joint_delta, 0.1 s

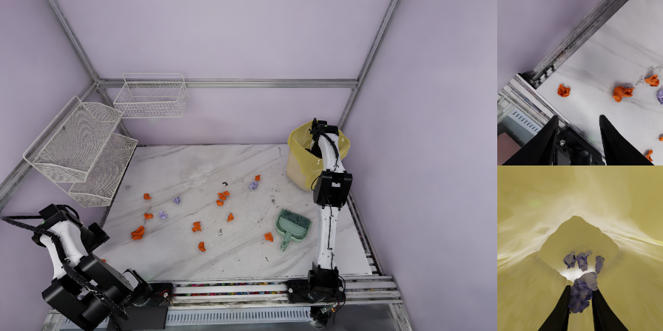R joints -9 146 147 -84 0 2, 509 -378 101, 11 -3 -99, -19 -98 1, 26. L joints 50 66 50 -62 0 1, 141 470 120, 13 15 -98, 74 -67 0, 52. Camera -130 -48 897, 63 -3 -78, -3 -100 2

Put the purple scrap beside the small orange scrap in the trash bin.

R501519498498494486497 L500500500500500500501
